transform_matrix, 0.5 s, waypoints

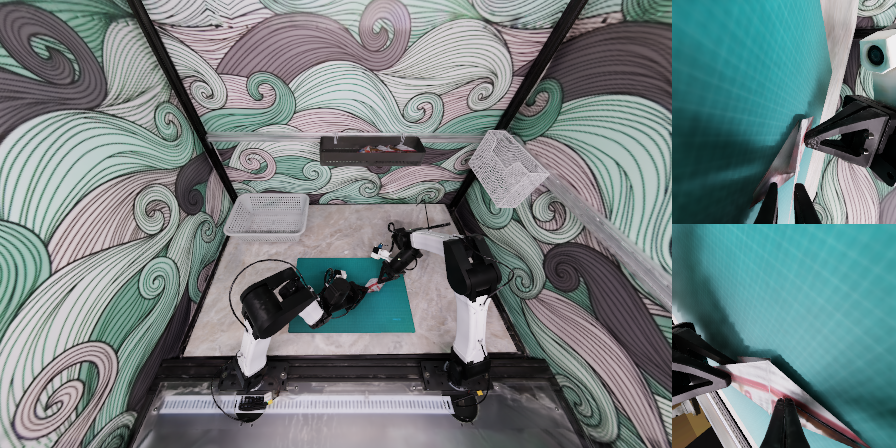R 304 -118 21, -32 57 -75, 37 -65 -66, 0. L 263 -53 25, 45 -76 -46, 24 -39 89, 11. Camera -58 59 800, 65 0 -76, 0 -100 0
right matrix: 0.870 0.374 -0.322 0.304 0.493 -0.655 0.573 -0.118 0.003 -0.657 -0.754 0.021; gripper: 0.000
left matrix: 0.859 0.242 0.451 0.263 0.512 -0.393 -0.764 -0.053 -0.008 0.887 -0.461 0.025; gripper: 0.011

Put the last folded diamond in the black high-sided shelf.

right matrix: 0.867 0.380 -0.321 0.307 0.498 -0.666 0.555 -0.122 -0.003 -0.642 -0.767 0.029
left matrix: 0.857 0.166 0.488 0.266 0.516 -0.259 -0.817 -0.055 -0.009 0.951 -0.308 0.041
